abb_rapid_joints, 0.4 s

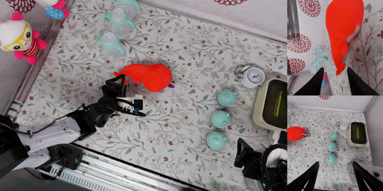R joints -5 46 52 -54 -7 -7, 236 -303 233, 69 6 -72, 10 -100 0, 82. L joints -39 90 22 40 -29 64, 333 142 87, 91 -11 -40, -41 -15 -90, 57. Camera 156 7 762, 22 6 -97, 31 -95 1
T_ROB_R: MoveAbsJ [-4.9,45.7,52.4,-53.9,-7.2,-7.2], vmax, fine, tool0;
T_ROB_R: g_MoveTo 82.4;
T_ROB_L: MoveAbsJ [-38.6,90.3,21.5,40.4,-28.5,64.0], vmax, fine, tool0;
T_ROB_L: g_MoveTo 56.9;

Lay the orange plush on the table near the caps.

T_ROB_R: g_MoveTo 83.2;
T_ROB_L: MoveAbsJ [-43.5,60.5,15.7,16.1,-32.9,61.3], vmax, fine, tool0;
T_ROB_L: g_MoveTo 58.2;
